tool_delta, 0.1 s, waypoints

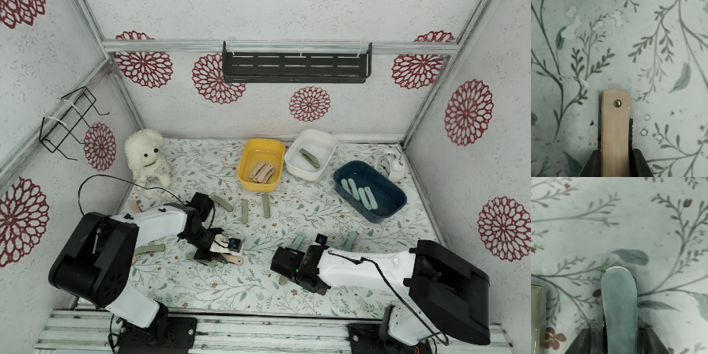R 125 778 255, 15 94 31, 91 -1 -41, 41. L -134 778 313, 49 86 -13, -27 1 -96, 22. Camera 792, -1 77 63, 100 1 0

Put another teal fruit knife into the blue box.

R500500500500499499494 L497502500499497499498
